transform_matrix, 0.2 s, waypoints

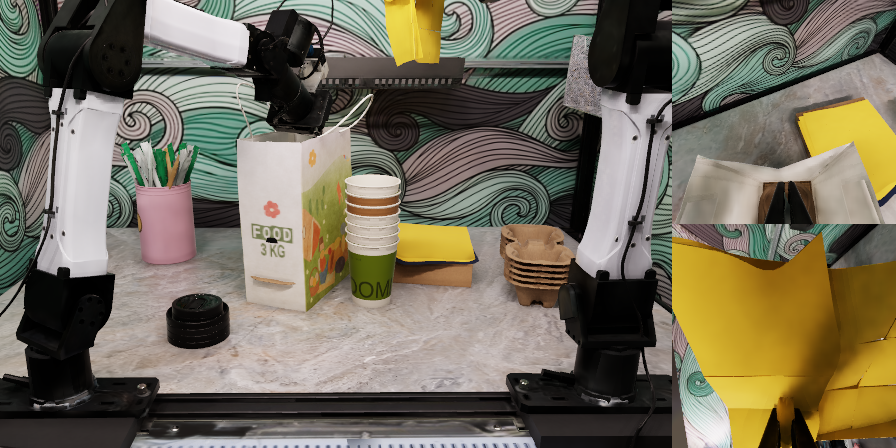R 326 -140 497, 40 89 -23, -11 -20 -97, 9. L 456 26 264, 76 -34 -55, -41 -91 -1, 5. Camera -586 6 403, 96 -1 -28, -1 -100 0
right matrix: 0.909 -0.109 0.402 0.326 -0.417 -0.204 0.886 -0.140 -0.015 -0.973 -0.231 0.497; gripper: 0.009
left matrix: 0.498 -0.412 0.763 0.456 -0.234 -0.911 -0.339 0.026 0.835 -0.010 -0.550 0.264; gripper: 0.005

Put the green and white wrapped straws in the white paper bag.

right matrix: 0.907 -0.122 0.403 0.326 -0.421 -0.207 0.883 -0.140 -0.025 -0.971 -0.239 0.495; gripper: 0.000
left matrix: 0.528 -0.404 0.747 0.462 -0.238 -0.915 -0.326 0.025 0.815 -0.005 -0.579 0.230; gripper: 0.003
